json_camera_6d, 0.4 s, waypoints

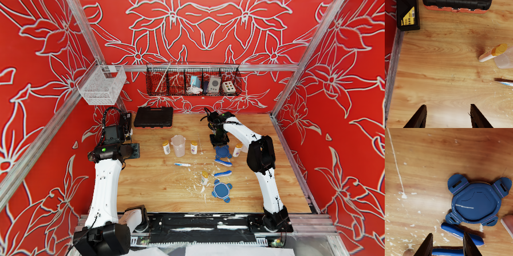R 150 113 942, -3 65 76, 99 -10 13, 37. L -288 111 750, -6 11 99, 100 -7 6, 51. Camera 873, 0 -65 -76
{"right": {"position": [0.150, 0.113, 0.942], "rotation": [-0.160, -0.750, 0.641, 0.987, -0.104, 0.125], "gripper": 0.037}, "left": {"position": [-0.288, 0.111, 0.750], "rotation": [-0.077, -0.991, 0.109, 0.995, -0.070, 0.064], "gripper": 0.051}}

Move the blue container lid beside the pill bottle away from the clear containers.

{"right": {"position": [0.158, 0.148, 0.997], "rotation": [-0.094, -0.758, 0.646, 0.996, -0.075, 0.056], "gripper": 0.036}, "left": {"position": [-0.288, 0.111, 0.751], "rotation": [-0.077, -0.991, 0.108, 0.995, -0.070, 0.064], "gripper": 0.052}}
